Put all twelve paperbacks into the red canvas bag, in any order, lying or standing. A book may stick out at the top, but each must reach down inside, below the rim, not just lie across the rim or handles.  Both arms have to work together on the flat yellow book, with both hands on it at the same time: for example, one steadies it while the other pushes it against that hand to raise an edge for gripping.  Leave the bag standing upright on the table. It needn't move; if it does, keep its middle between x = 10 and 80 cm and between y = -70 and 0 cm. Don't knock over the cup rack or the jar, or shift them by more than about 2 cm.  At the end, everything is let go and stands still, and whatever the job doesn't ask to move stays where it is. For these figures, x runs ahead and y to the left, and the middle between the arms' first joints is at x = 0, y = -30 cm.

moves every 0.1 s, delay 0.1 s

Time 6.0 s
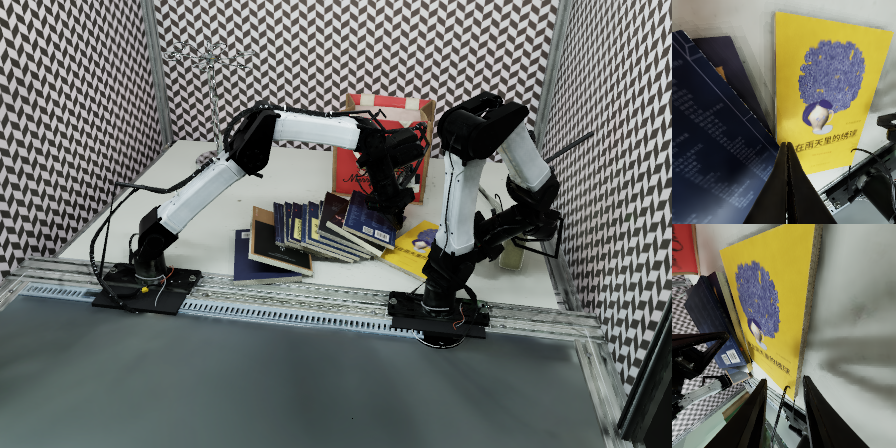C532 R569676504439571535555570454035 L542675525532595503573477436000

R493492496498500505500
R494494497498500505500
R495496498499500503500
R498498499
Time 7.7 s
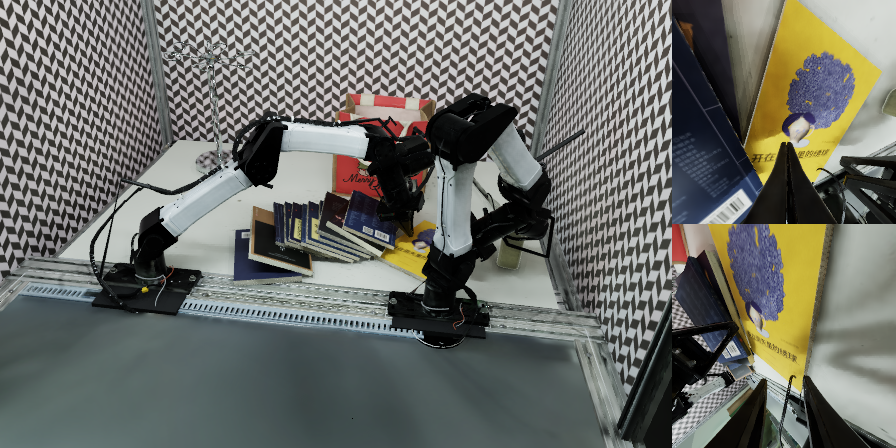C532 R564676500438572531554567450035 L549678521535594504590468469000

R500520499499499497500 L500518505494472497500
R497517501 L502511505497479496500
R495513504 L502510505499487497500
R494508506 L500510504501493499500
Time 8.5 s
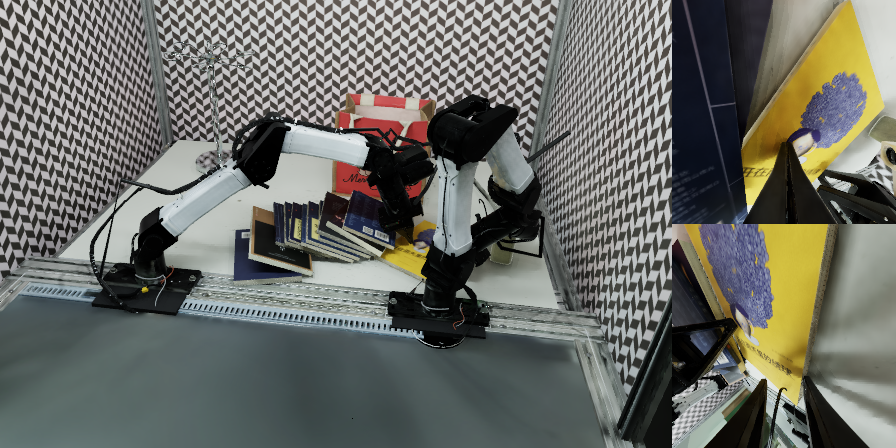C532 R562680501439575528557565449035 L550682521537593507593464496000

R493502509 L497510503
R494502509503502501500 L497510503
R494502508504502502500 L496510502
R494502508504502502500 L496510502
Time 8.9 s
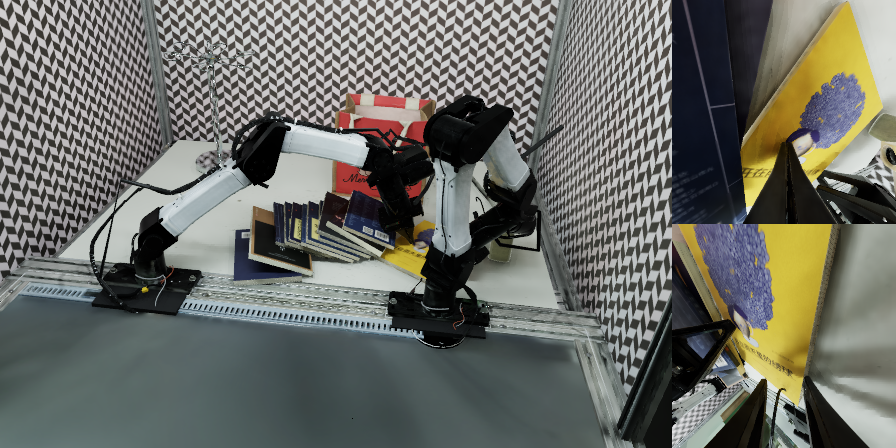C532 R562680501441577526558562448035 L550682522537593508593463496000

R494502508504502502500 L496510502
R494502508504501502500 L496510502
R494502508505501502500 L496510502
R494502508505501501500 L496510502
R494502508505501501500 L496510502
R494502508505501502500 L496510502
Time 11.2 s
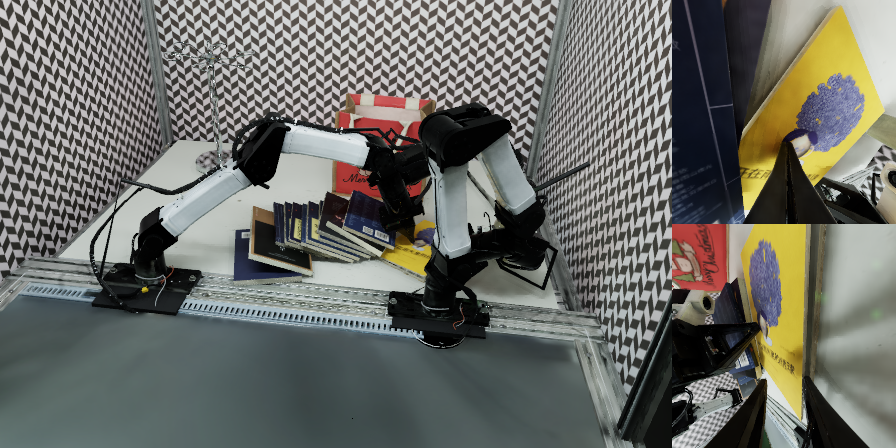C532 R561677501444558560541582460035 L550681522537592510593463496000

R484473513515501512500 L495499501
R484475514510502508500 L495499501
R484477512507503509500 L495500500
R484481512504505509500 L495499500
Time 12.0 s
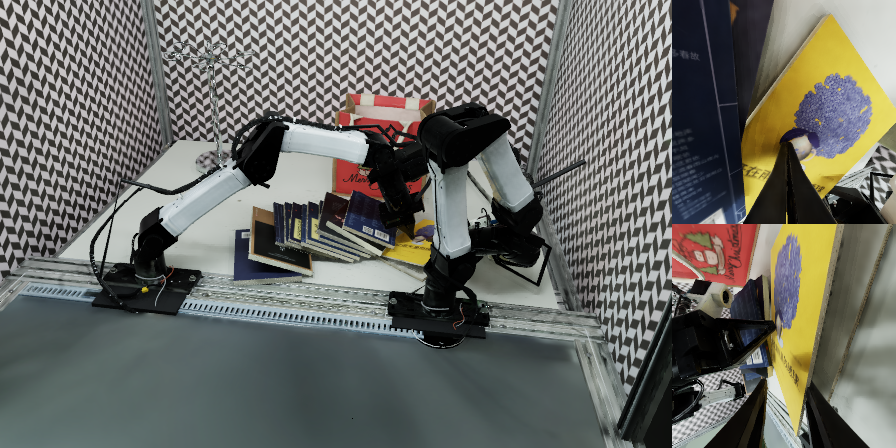C532 R558673505442552563543585469035 L550679523537592511593463496000

R489490507502506510466 L494501500498500502500
R489490506503505511486 L495504500497501502500
R490494504504501506495 L496506499497501502500
R491495503504500504495 L496506498497501502500
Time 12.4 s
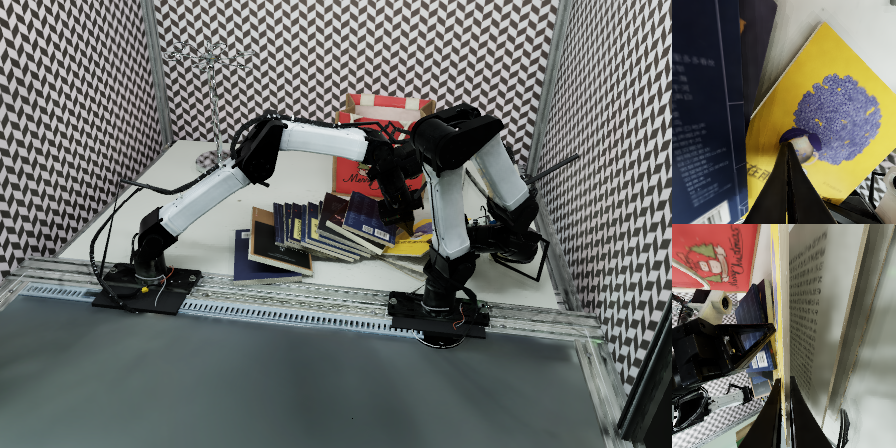C532 R557672506442550565537586466006 L550678524536592513593464496000

R491496503504500504495 L496507498497501502500
R491496503504500504495 L496507498497501502500
R491496503504500504495 L496507499497501502500
R491496503504500504495 L496507498497501502500
R491496503504500503495 L496507498497501502500
R491496503504500503495 L496507498497501502500
R491496503504500504495 L496507498497501502500
R491496503504500504495 L496507498497501502500
R491496503504500504495 L496507498497501502500
R491496503504500503495 L496507498497501502500
R491496503504500503495 L496507498497501502500
R491496503504500504495 L496507498497501502500
R491496503504500504495 L496507498497501502500
R491496503504500503495 L496507498497501502500
R494497502504500503495 L493492497497501502500
R497498501504500504495 L490478496497501502500
R500499499504500503495 L487464495497501502500
R501501498503499502496 L488463496
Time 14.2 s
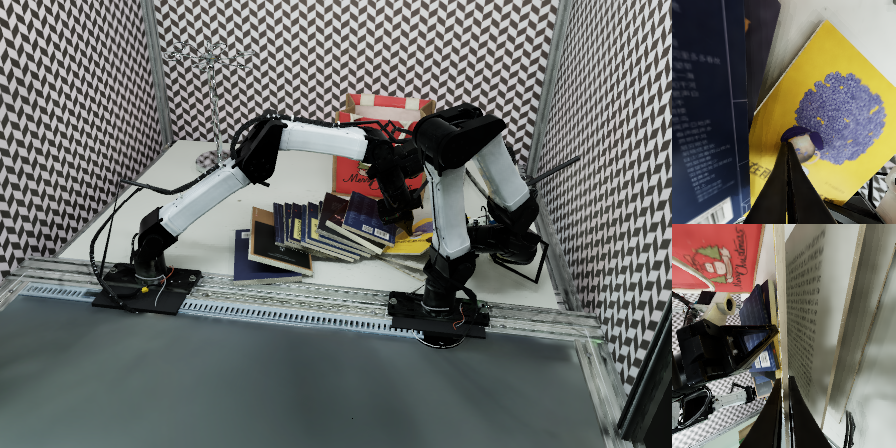C532 R557671506441547566534588468005 L548677523535593512594465497000

R503496495497498495496 L483456503503504497514
R505491492492497490496 L476452509507508494510
R505492492491497489496 L478450510508509493507
R506493491490495488497 L484439516512511487507
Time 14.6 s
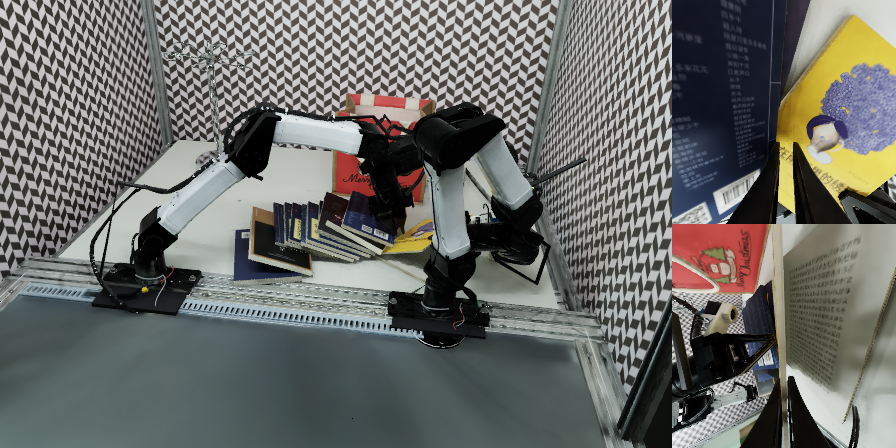C532 R558668505443549565537587467004 L541674521530595510595470493012

R506494492489493489497 L481440521515511486508
R506494493489492488497 L476449522515511488505
R507492493491492488497 L475449524516511486510
R507490493491493488497 L476448524516512485510
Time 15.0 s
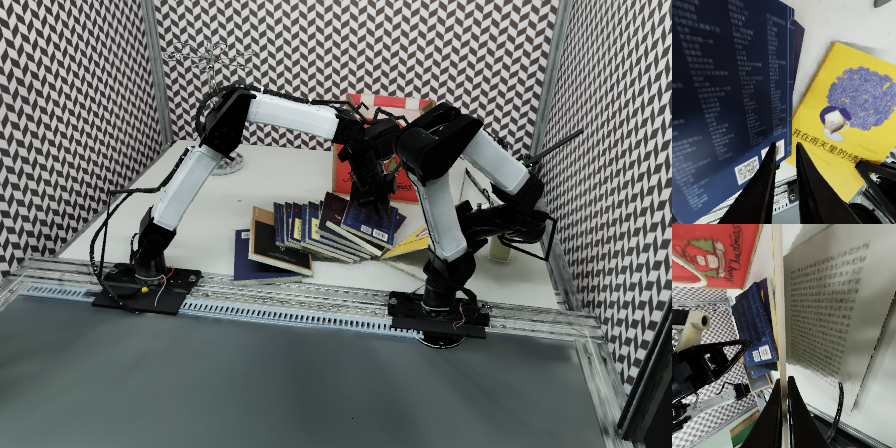C532 R560665504445560558547579462004 L532665524537592514592466480021

R508489493492493489497 L472451522516512485506
R504479504495493494497 L471451522517513485510
R500471514498494501497 L470453521517514484510
R496463522501494506497 L468455520517514485505
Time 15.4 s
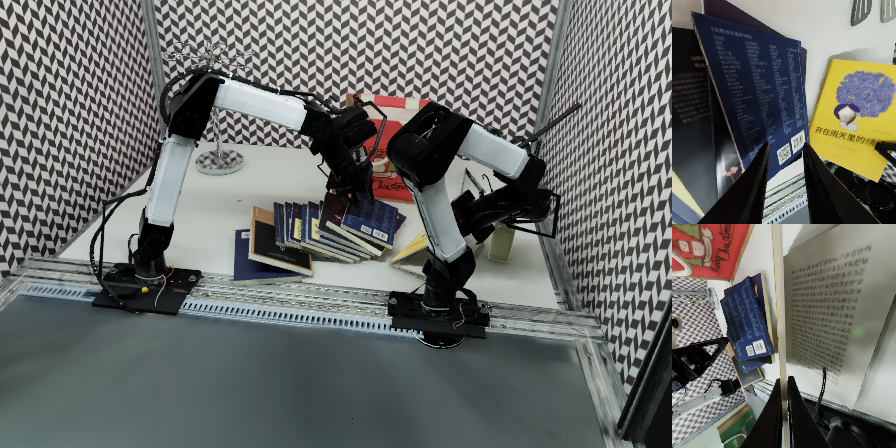C532 R562661503447570548558571460004 L520659528545587520587463467035

R495472518501498507497 L481460516514511486500
R491474518501497508497 L481463514513512486510
R487475519501495508497 L478466513513513486510
R486472523501492508497 L466469514514514487505
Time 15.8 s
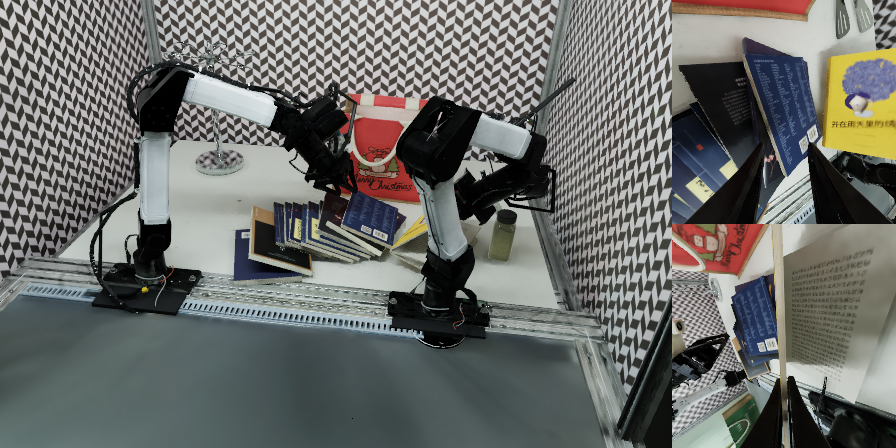C532 R561654507442570542559572463004 L510655532553581524580461455044

R490476520502495507497 L477467513512512487500
R488479519502494506497 L479467511513513486510
R485482519502492506497 L477471510514515486510
R482481522502489506497 L465476510515516487505
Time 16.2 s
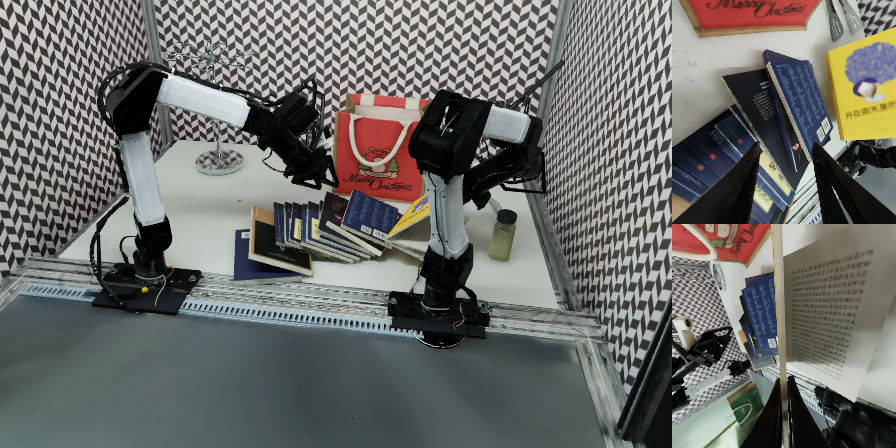C532 R559649512436569534561573468004 L499653536559576525574461445054

R486483518503492505497 L476473509513513487500
R486485518504492505497 L479472506514515486510
R484486519505490505497 L477476505515517486510
R481486522505487505497 L466481505516518487505
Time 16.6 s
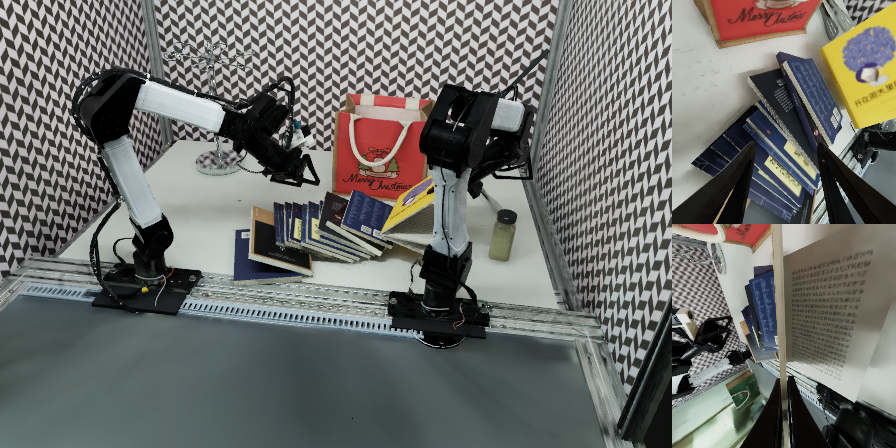C532 R555646517430568523563573476004 L486653539567570524564461434065

R485487518505491505497 L477479504514514488500
R484488517507490504497 L480479499515516487510
R482489516508488504497 L478482496516518486510
R479489518509485504497 L468487497517519486505
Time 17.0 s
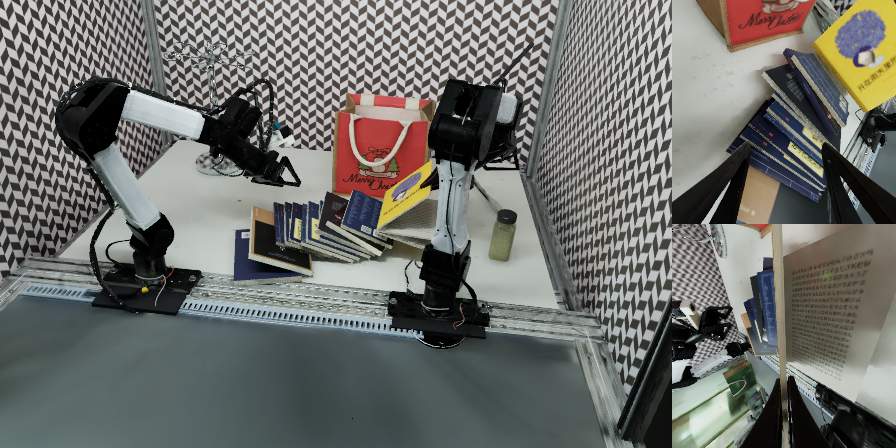C532 R552645520428567516565574484004 L477654540572565522557462427072

R484499515508490505497 L467488495518520485510
R489509510506496505497 L470489490520522484510
R493516508506499504497 L473490486520522484505
R496518507505500504540 L475493481521522483510
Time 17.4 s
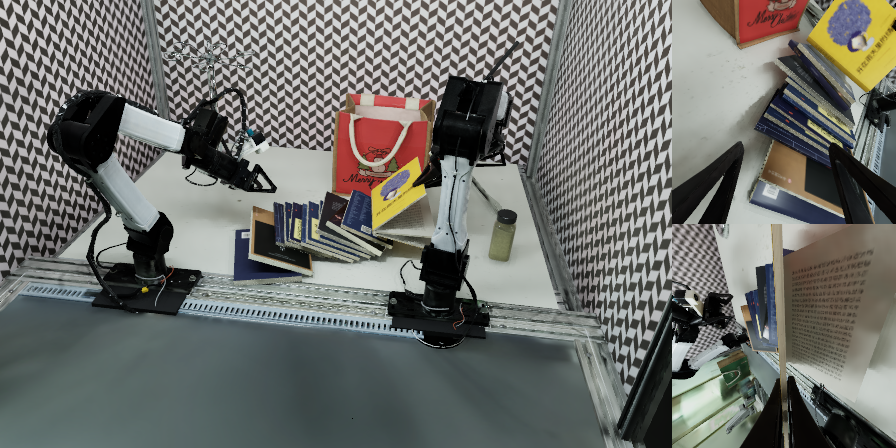C532 R549646523426566509566575492004 L463659541580557520546463419084

R500516508506500504540 L477495478523522482510
R501512508505500503528 L481495478522520483505
R504518507505500504518 L485498475525519483500
R507524506505500506516 L487503472527519483500
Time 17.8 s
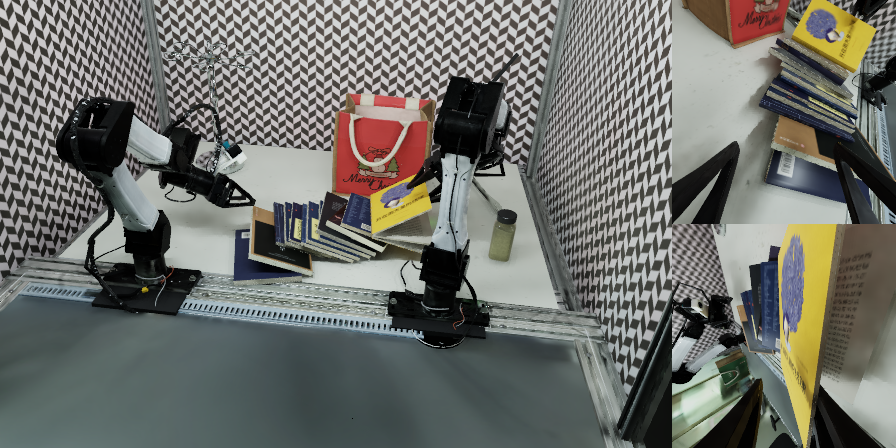C532 R549651523425565509565576493048 L453663537588546516532469410093

R506523505505500506508 L491503474523516485500
R505523506505500504500 L496507477523515491500
R502522506506500502500 L500511478523515496500
R502524506506500502500 L500521476522513499500
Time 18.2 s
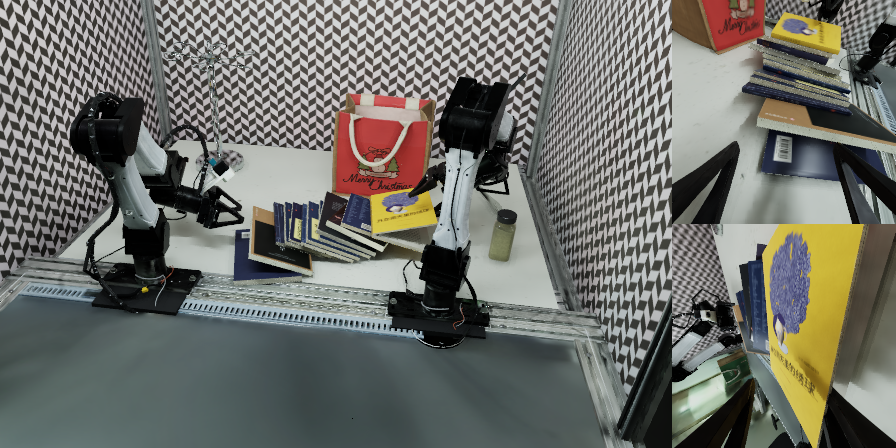C532 R551659523422562509562579493060 L449671529592537509516483403093

R502520506505500502500 L499516482519510499500
R500526506505500498508 L500503493516506498500
R499533506505500495508 L500492503515504497500
R497538506504501491506 L500490505511502496500
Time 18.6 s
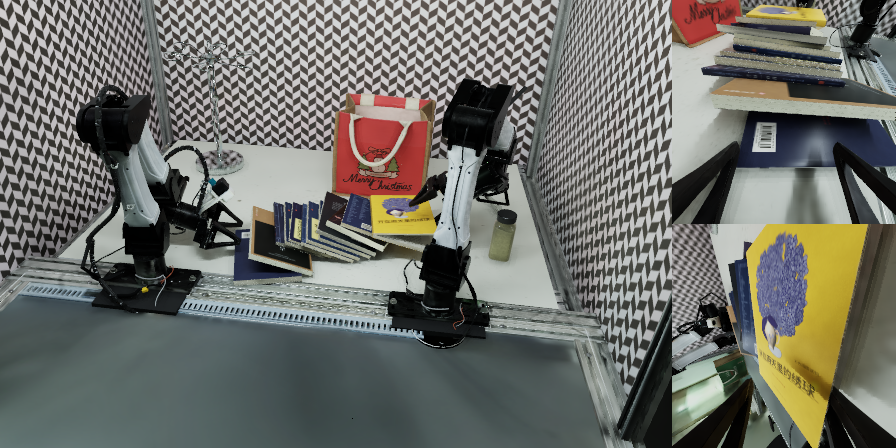C532 R552666523422562510562578494068 L449677523592538505509491401093

R497538507503501488500 L500490504508501496500
R499527508503500487500 L501490504506500496500
R502516509504501487500 L501490503506500496500
R516504511505501490500 L501491502505501496500
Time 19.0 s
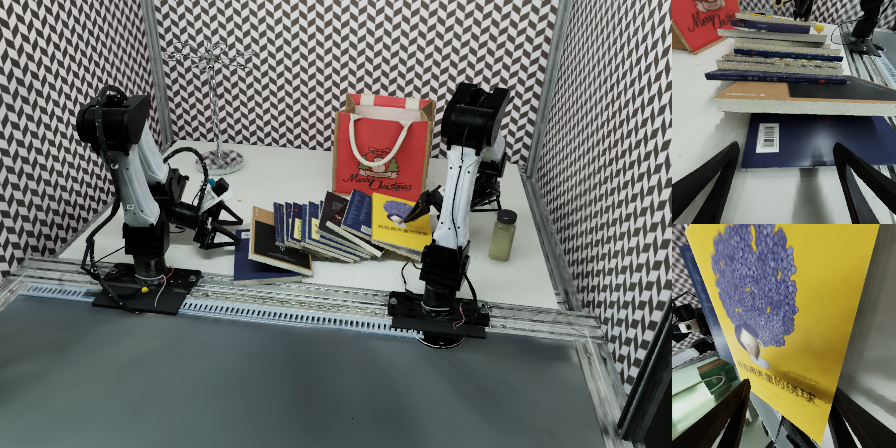C532 R551675522428568508568573493070 L449677524592538506508495400093

R527498510505501493500 L501493500502501496500
R523483506497503493500 L501496499
R514471499490505492500 L501498498
R502473493487504493500
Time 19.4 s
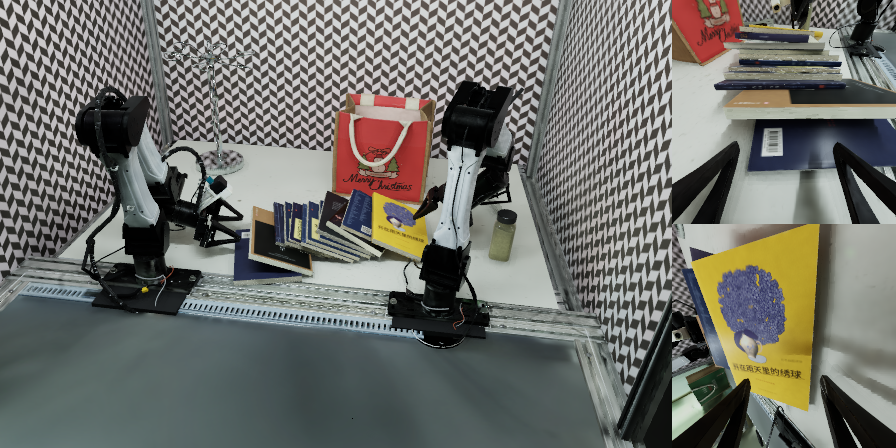C532 R558673525433573512573568492070 L449675524593535507508499400093

R505469489488505489507
R513467490489506485507
R516470492492506484500
R521470493495505482500
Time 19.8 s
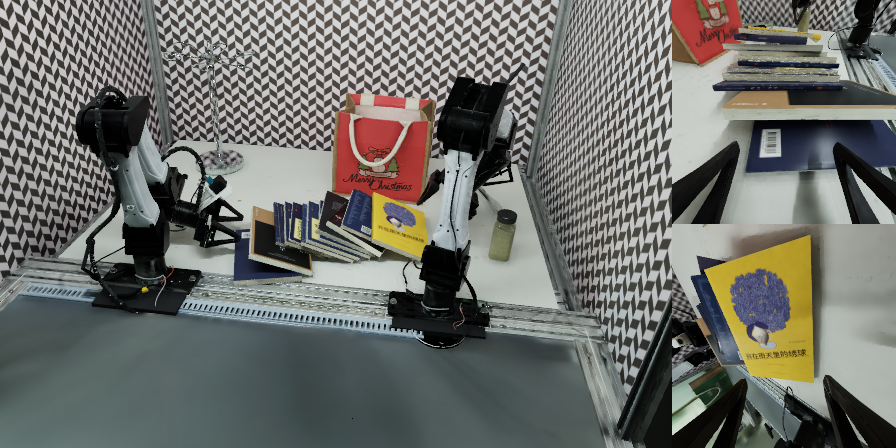C532 R561663524441581508579559483076 L449675524594534506507498400093

R526472490495505481500
R526475492497504482500
R533476492499504480508
R538479491500504479508
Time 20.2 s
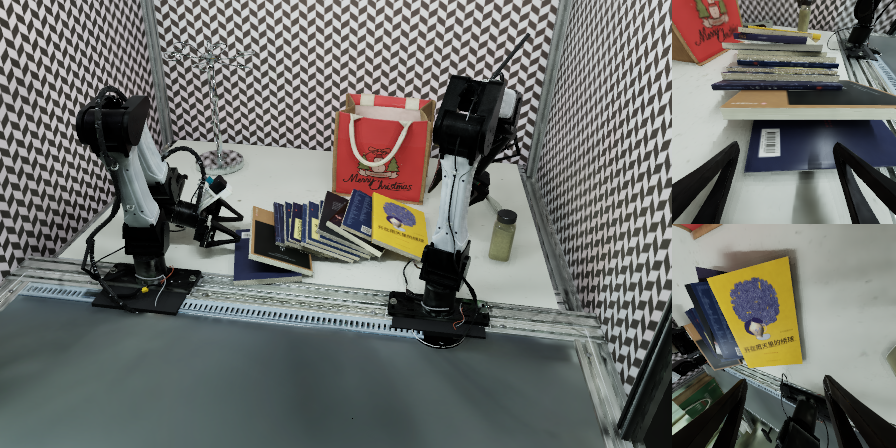C532 R568653523457590508588543479080 L449675524594534506507498400093

R537482492500503480500
R541487491499502479500
R544493489498502479500
R547496489497502479500
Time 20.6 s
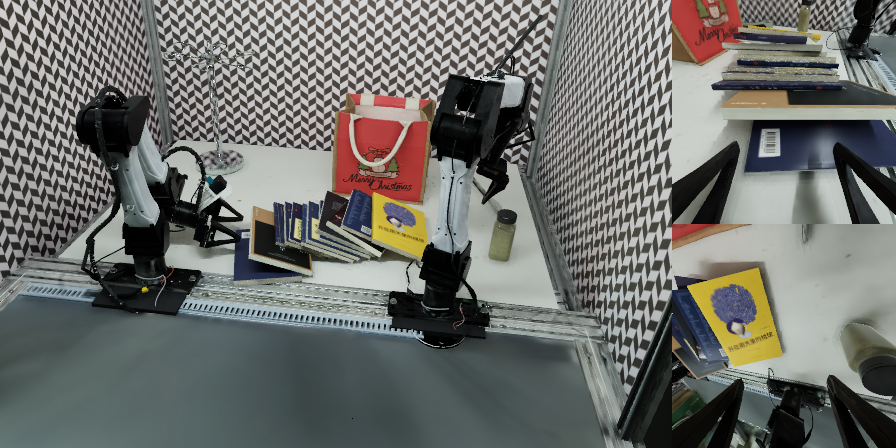C532 R578649520471596507592530475084 L449675524594534506507498400093

R537497492498501483500
R532498495498500485500
R530500496499500487500
R530500496499500488500
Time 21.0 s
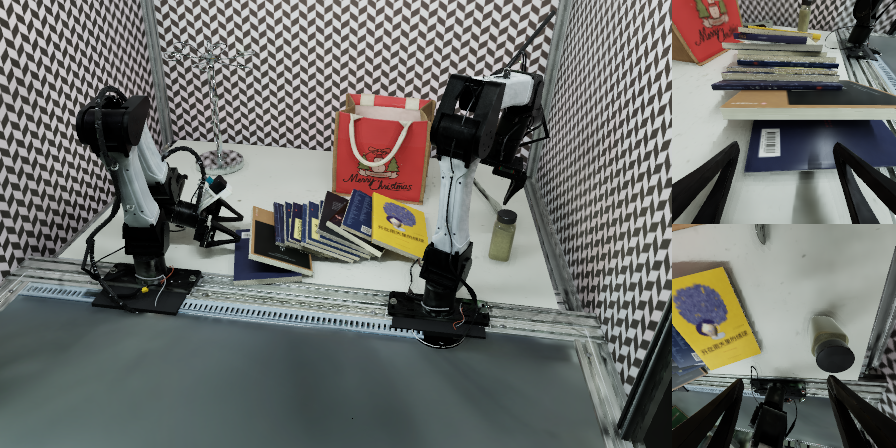C532 R587648516484599503595517472084 L449675524594534506507498400093

R529501498499500488500
R526501502500500489500
R523501504500500490500
R522501504501500491500
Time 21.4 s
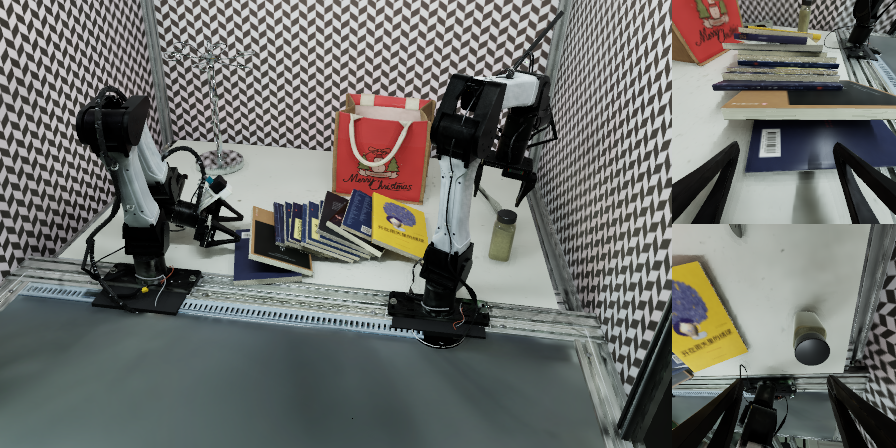C532 R593649513490600500595509471084 L449675524594534506507498400093

R521501504501500491500
R521501504501501491500
R521501505501501491500
R518500506501501492500
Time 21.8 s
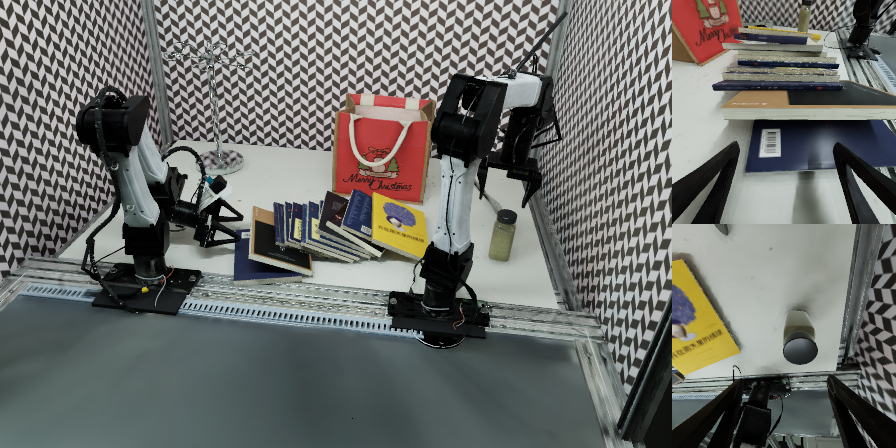C532 R596649512494600498595505471084 L449675524594534506507498400093

R516500507502500493500
R513499507503500493500
R512499507503500494500
R512499507503500494500
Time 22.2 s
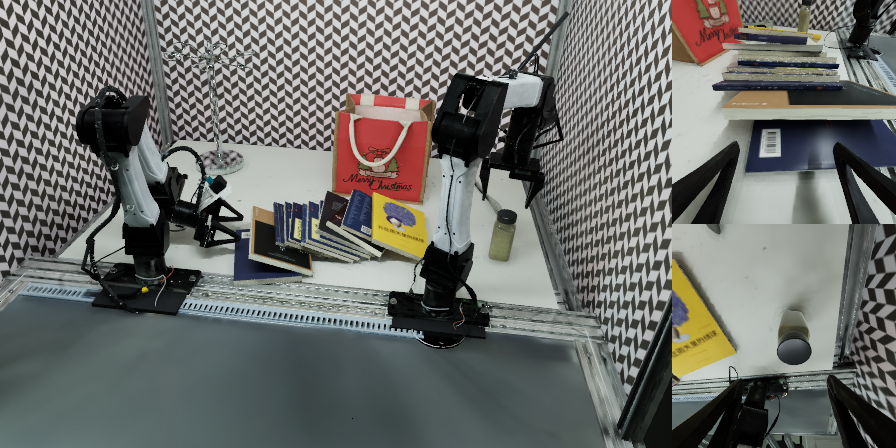C532 R597649512495600497596504471084 L449675524594534506507498400093

R511499507503501494500
R510499506502501495500
R507499505502501497500
R504499503
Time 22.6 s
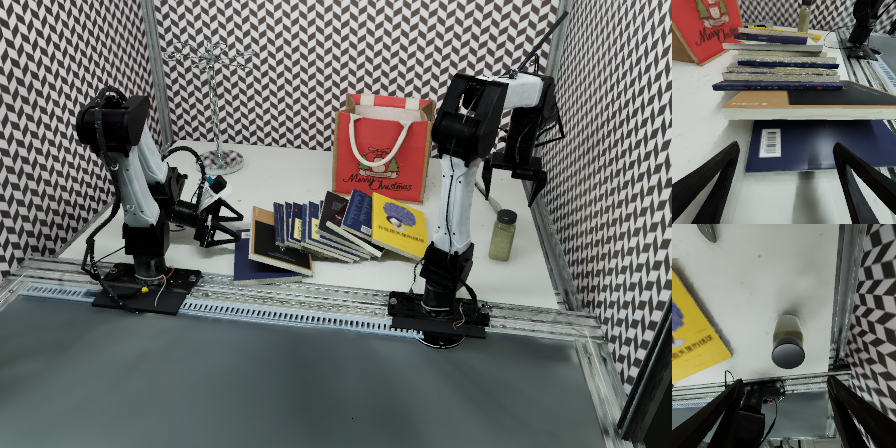C532 R599649513499600499596501471084 L449675524594534506507498400093

R502500502
hold
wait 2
R499515500
R499530500
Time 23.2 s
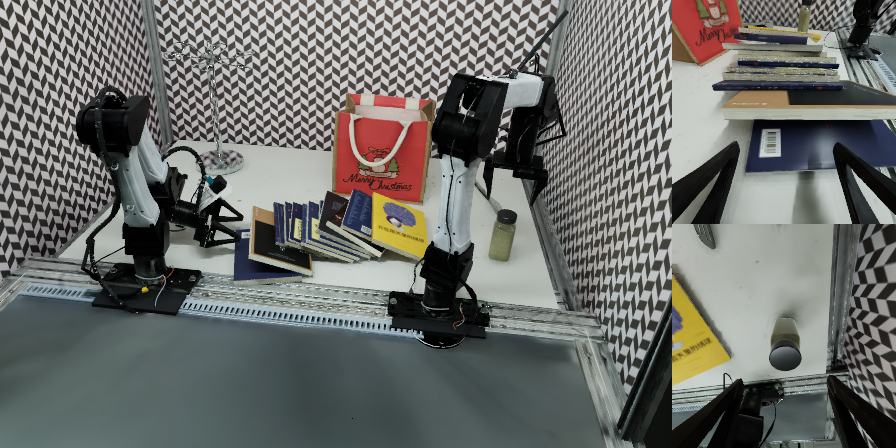C532 R600649514500600500596500471084 L449675524594534506507498400093

R498544499
R498549499499500500488
R501548502501500499488
R502539504502500499492
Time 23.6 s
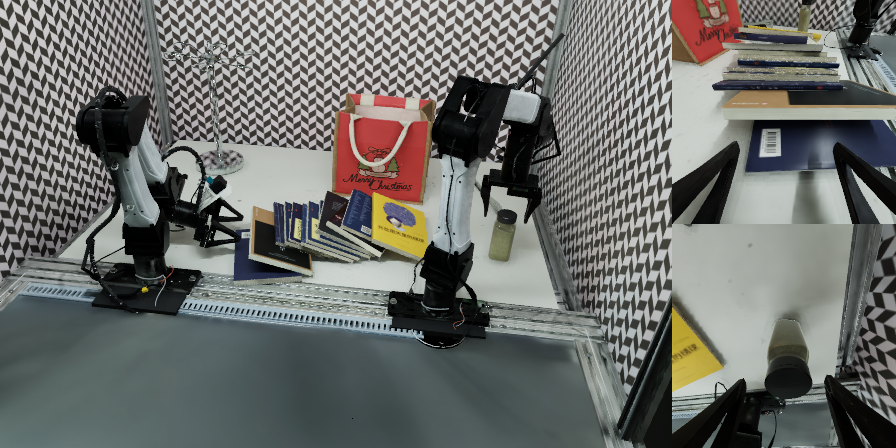C532 R599661512498600498595501470076 L449675524594534506507498400093

R503530505
R502518505
R500511503
R498507500500499500467
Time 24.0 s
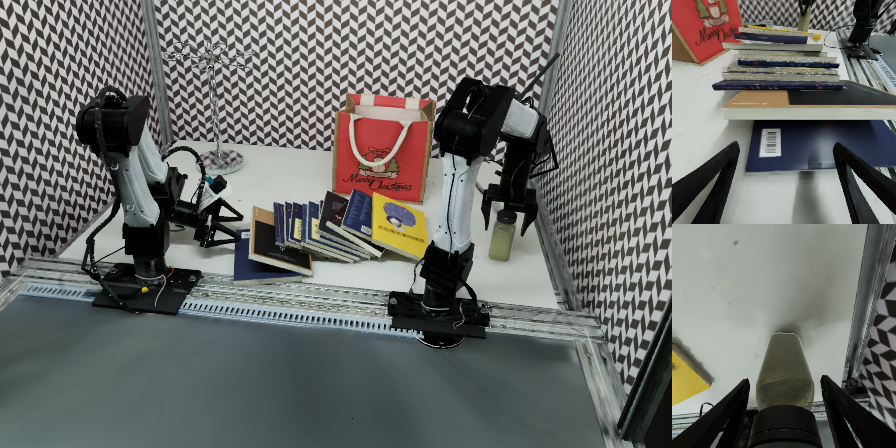C532 R600669514500600500595500470071 L449675524594534506507498400093

R496506498499499501467
R495506497498499501483
R495506497498500501490
R495506496498500501490
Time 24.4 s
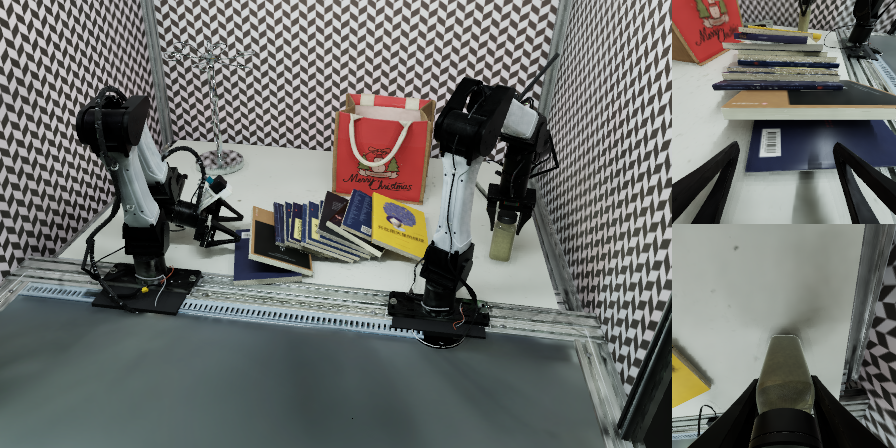C532 R600669514501600501595499470049 L449675524594534506507498400093

R496506496498500501490
R497503494
R498499492
R502499483
R506498475
R508501472
R507504475
R502506484499496501490
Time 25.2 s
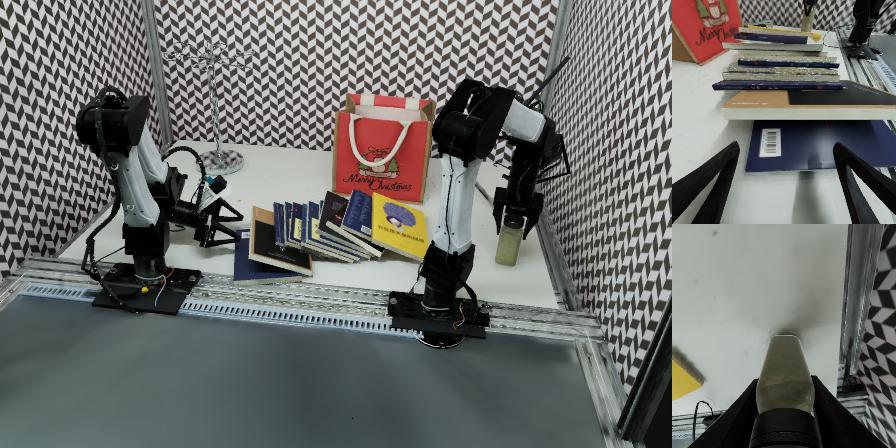C532 R603669509501600501595500467049 L449675524594534506507498400093

R499508490498496501490
R497508492498497501490
R496508493497498502490
R497508493497498502528
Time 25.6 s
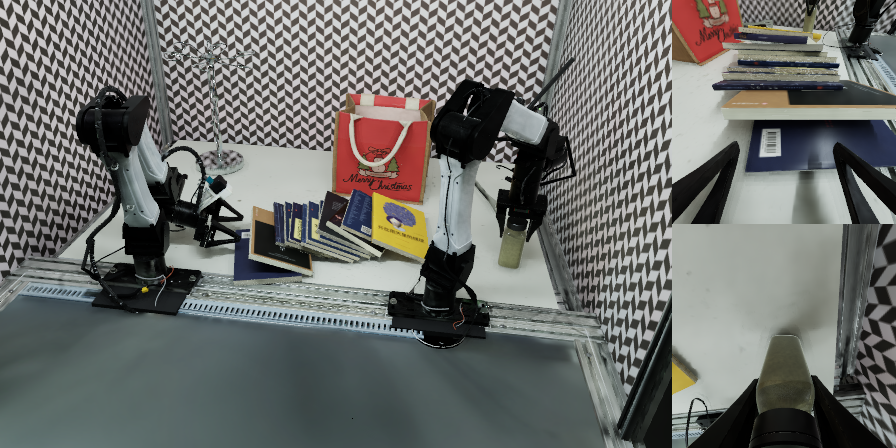C532 R604669507501600502595500469049 L449675524594534506507498400093

R497508493497498502528
R497506494497498502518
R500500498
hold
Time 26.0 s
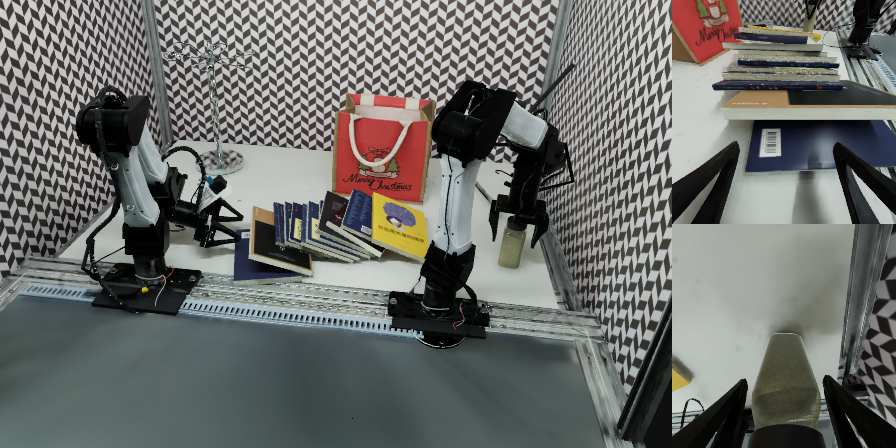C532 R603671506500600499595500470076 L449675524594534506507498400093

hold
R500483500
R500467500
R500447500
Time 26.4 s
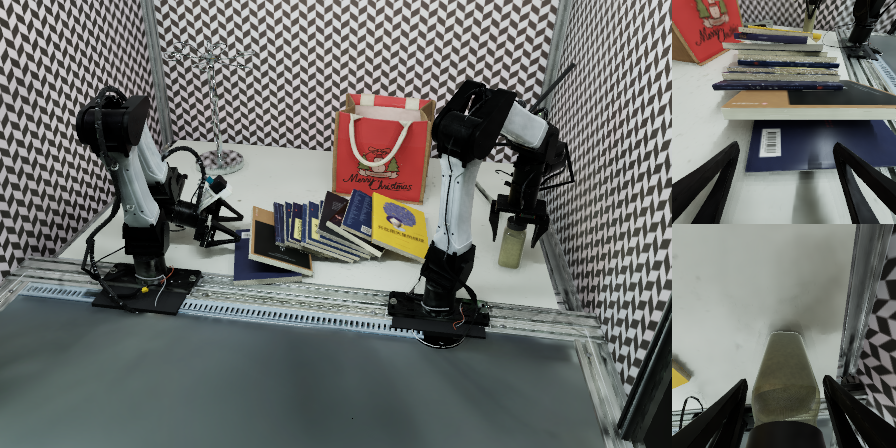C532 R603670505499600499596500471076 L449675524594534506507498400093

R499435499
R486448508501499504500
R474465516501498508500
R467482520500498511500
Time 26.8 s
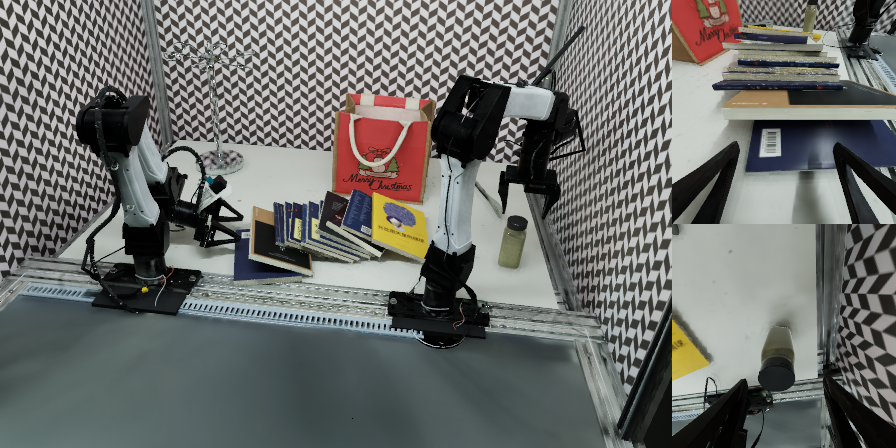C532 R606653509502600502596498471076 L449675524594534506507498400093

R464498527503496515500
R468508531506495518500
R473511527507495516500
R472514529508494517481
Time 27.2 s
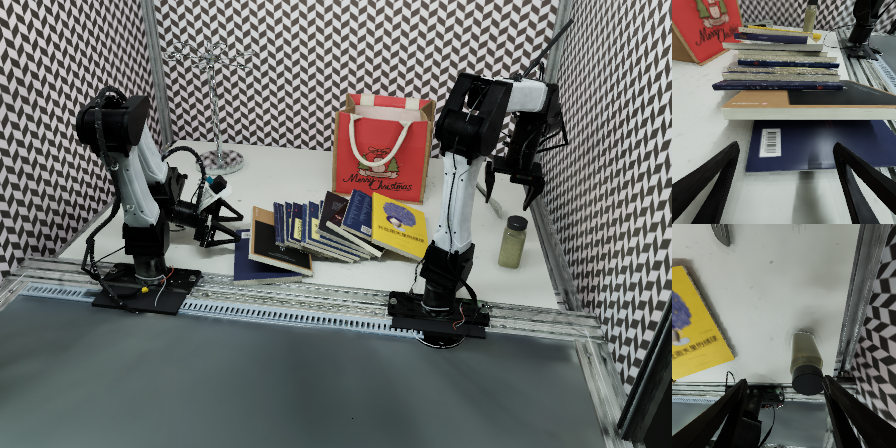C532 R598653516489599503597511478076 L449675524594534506507498400093

R470517532510492518481
R473516528509493516490
R471521526508492517481
R469522526509492518481
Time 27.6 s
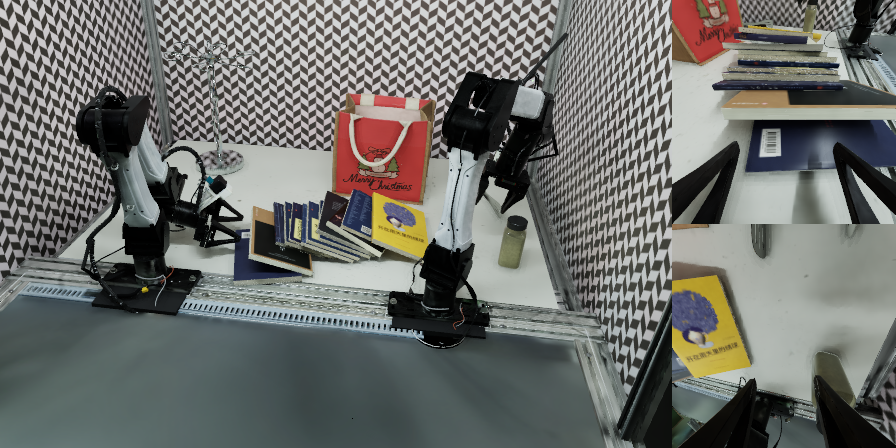C532 R591659523474596507595527484053 L449675524594534506507498400093

R472519523508493516490
R470522521507493518480
R468523519508494519481
R471519516507495517490
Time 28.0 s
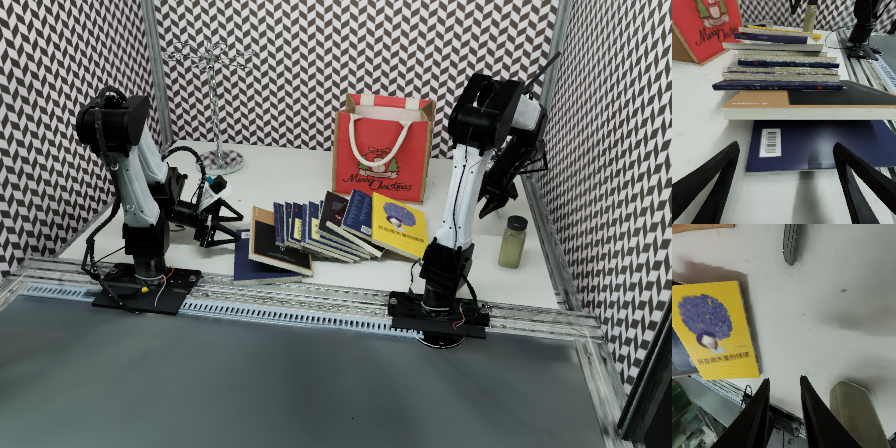C532 R584666528459591509591541492024 L449675524594534506507498400093

R470518513506495517480
R472515513507496516480
R472514510506496516495
R476511508505497514500
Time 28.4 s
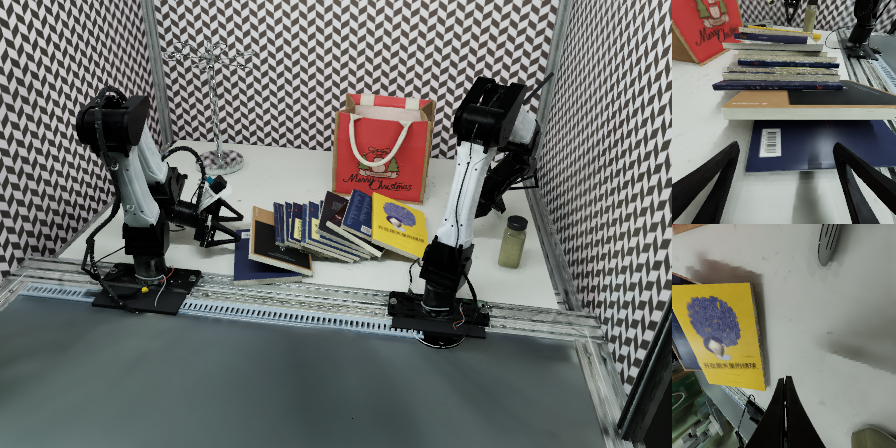C532 R578674531446584510584554498000 L449675524594534506507498400093

R479508507505498512500
R481505507505499510500
R481505505504499510500
R482504505503499509500
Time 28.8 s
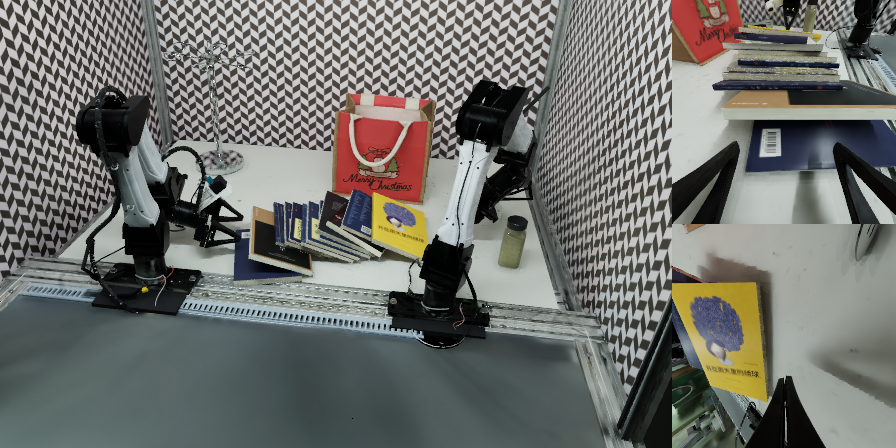C532 R574677532439579511579561501000 L449675524594534506507498400093

R483504504502499509500
R483504503502499509500
R483504503502499509500
R485502502502499508500
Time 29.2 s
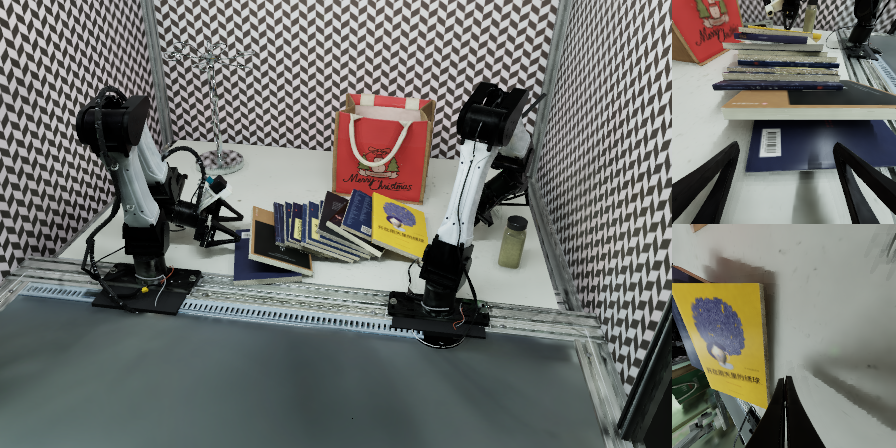C532 R571680532435576511576565502000 L449675524594534506507498400093

R487500502502499506500
R489498502502499505500
R490498502501500505500
R490497502501500505500
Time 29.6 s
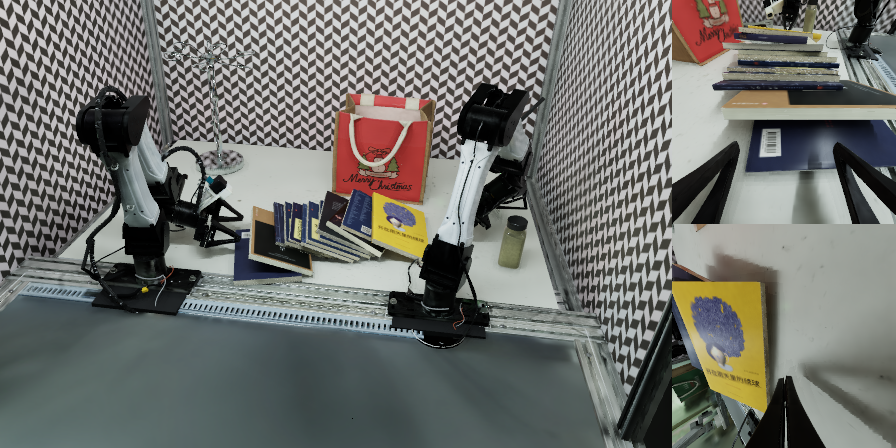C532 R570681533434574512575566504000 L449675524594534506507498400093

R490497501500500505500
R492498501500500504500
R495499500499500503500
R497499499
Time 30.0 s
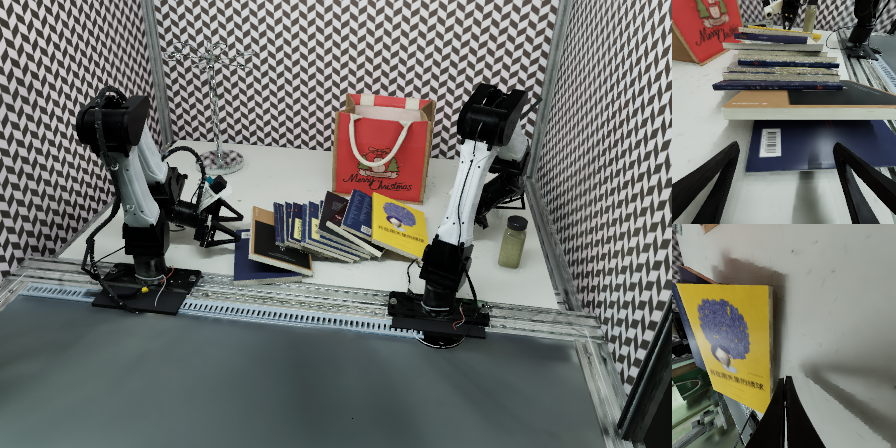C532 R568680533432572513573568505000 L449675524594534506507498400093

R498499498
R499499498
R499499498
R499499498
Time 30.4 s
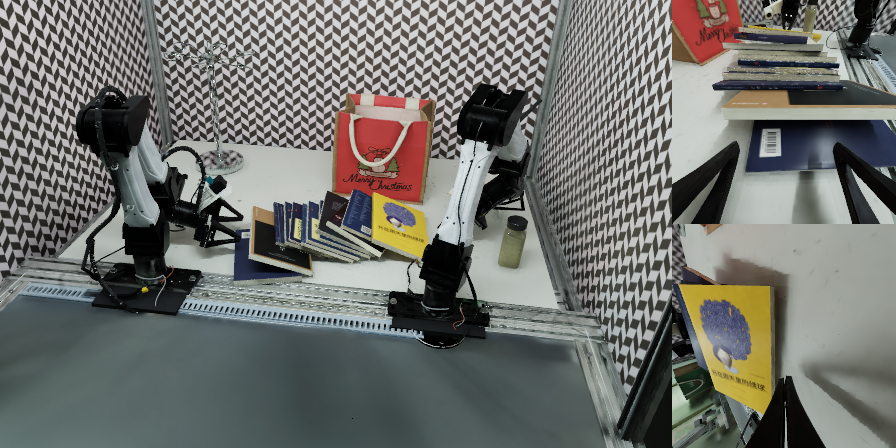C532 R568680533431571513572569504000 L449675524594534506507498400093

hold
hold
hold
hold
